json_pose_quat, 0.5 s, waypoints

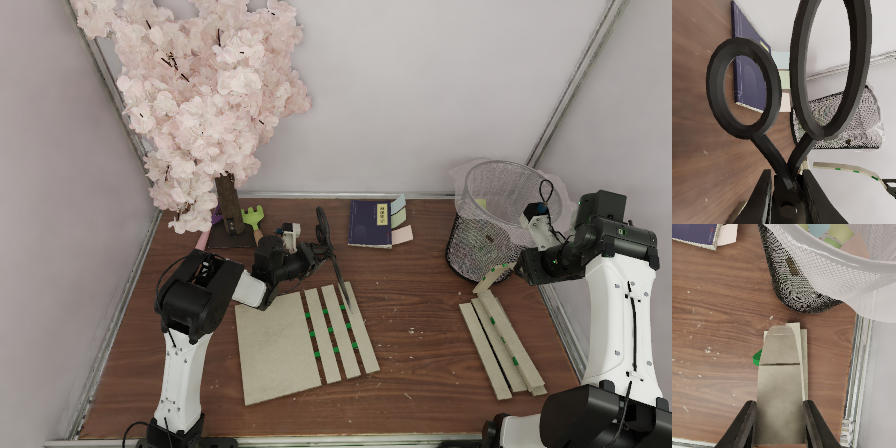R 291 -372 266, 46 7 -89, 18 -98 1, 32. L 462 30 87, 56 -81 -19, -12 -31 94, 22. Camera -148 24 888, 66 -1 -75, 0 -100 2
{"right": {"position": [0.291, -0.372, 0.266], "rotation": [0.016, -0.967, -0.091, -0.239], "gripper": 0.032}, "left": {"position": [0.462, 0.030, 0.087], "rotation": [0.575, 0.761, 0.125, 0.273], "gripper": 0.022}}

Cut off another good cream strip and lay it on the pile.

{"right": {"position": [0.279, -0.412, 0.233], "rotation": [0.031, -0.960, -0.115, -0.252], "gripper": 0.000}, "left": {"position": [0.470, 0.053, 0.099], "rotation": [0.564, 0.746, 0.142, 0.324], "gripper": 0.000}}
